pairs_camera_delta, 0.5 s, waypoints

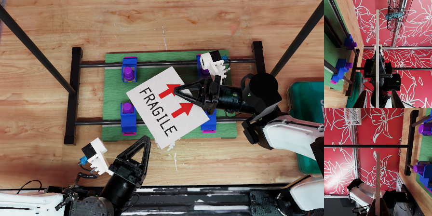R 41 -40 708, -99 -14 7, 2 31 95, 4. L -38 81 668, 48 -83 27, -3 -32 -95, 29. Camera 846, -3 -32 -95

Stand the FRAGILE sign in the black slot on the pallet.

R: position x=+10 y=+0 z=+19 rotation rx=+10.1 ry=+8.2 rz=-4.4 grip=-4 | L: position x=-2 y=+0 z=+1 rotation rx=+0.0 ry=-0.3 rz=-0.3 grip=+1
